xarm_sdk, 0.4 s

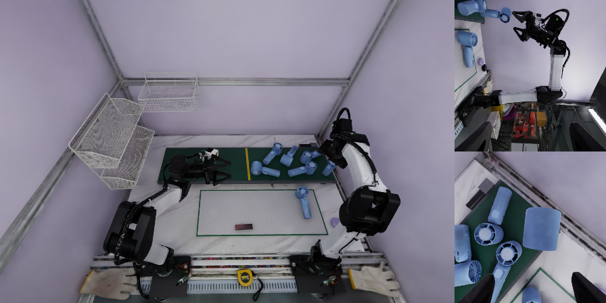R 394 -431 218, 35 -35 -87, -74 -67 -3, 79. L 282 52 288, 0 -100 4, 8 4 100, 74. Camera -118 64 894, 63 -1 -78, -1 -100 1
right.set_servo_cartesian([394.4, -430.6, 217.6, -178.2, -29.7, -49.0])
right.set_gripper_position(734)
left.set_servo_cartesian([281.8, 52.1, 287.9, 87.7, 4.5, -0.2])
left.set_gripper_position(681)

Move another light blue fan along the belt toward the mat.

right.set_servo_cartesian([400.0, -446.1, 217.1, -179.9, -29.9, -54.9])
right.set_gripper_position(739)
left.set_servo_cartesian([281.8, 52.1, 287.8, 87.7, 4.5, -0.2])
left.set_gripper_position(684)
